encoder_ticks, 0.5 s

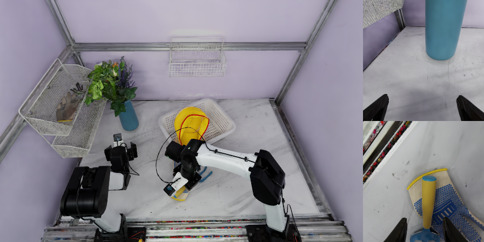R joints 58 115 93 -66 -11 -76, 181 46 71, -15 13 -98, 72 69 -2, 49. L joints 1 91 20 49 -15 0, 382 353 74, 89 27 -36, 26 -96 -9, 93. Camera -126 63 877, 64 -1 -77, -2 -100 0
2703,3358,3112,1302,1924,1188,49,2063,3087,2280,2607,1877,2046,93

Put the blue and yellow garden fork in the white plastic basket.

2710,3381,3052,1397,1927,1212,48,2063,3087,2280,2607,1877,2046,93
